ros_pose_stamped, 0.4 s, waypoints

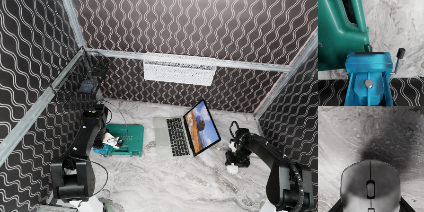R 333 -317 33, -2 0 -100, -1 -100 0, 58. L 309 394 138, 2 22 -98, -100 5 -1, 35. Camera -60 76 876, 67 5 -74, 11 -99 3
right_pose: {position: {x: 0.3329, y: -0.3166, z: 0.0329}, orientation: {x: -1.000, y: 0.005, z: 0.012, w: 0.001}}
right_gripper: {position: 0.0580}
left_pose: {position: {x: 0.3093, y: 0.3937, z: 0.1377}, orientation: {x: -0.687, y: 0.719, z: 0.074, w: 0.082}}
left_gripper: {position: 0.0349}

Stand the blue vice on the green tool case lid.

right_pose: {position: {x: 0.3329, y: -0.3168, z: 0.0329}, orientation: {x: -1.000, y: 0.005, z: 0.012, w: 0.001}}
right_gripper: {position: 0.0520}
left_pose: {position: {x: 0.3915, y: 0.3161, z: 0.1481}, orientation: {x: -0.509, y: 0.854, z: 0.062, w: 0.091}}
left_gripper: {position: 0.0004}
